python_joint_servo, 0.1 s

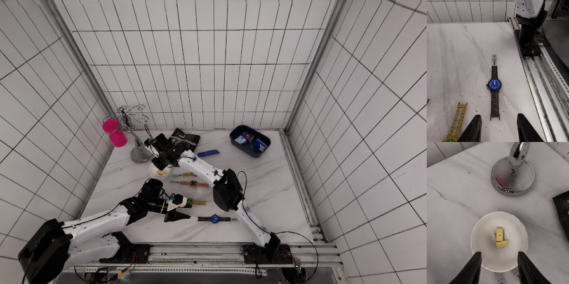R joints 52 140 137 -46 -4 -3, 377 200 155, 36 56 -74, 84 -55 -1, 39. L joints -38 64 23 2 47 30, 138 35 116, -5 -91 -42, -100 5 1, 40. Camera -141 -83 891, 66 1 -75, 0 -100 -1
right.servo_j([0.903, 2.436, 2.391, -0.802, -0.064, -0.046])
right.gripper.move(0.039)
left.servo_j([-0.667, 1.120, 0.399, 0.039, 0.826, 0.523])
left.gripper.move(0.040)

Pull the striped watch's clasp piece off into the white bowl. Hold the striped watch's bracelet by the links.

right.servo_j([0.901, 2.437, 2.384, -0.817, -0.064, -0.050])
right.gripper.move(0.040)
